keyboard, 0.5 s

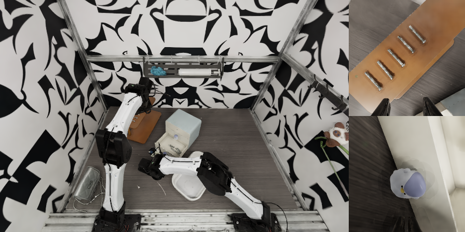R -12 801 414, 28 68 68, 67 -65 37, 3. L -178 596 616, -23 86 45, 89 -1 46, 35. Camera 820, 2 72 69, 100 -2 0

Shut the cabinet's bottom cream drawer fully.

R> d40 r1 w53 x1
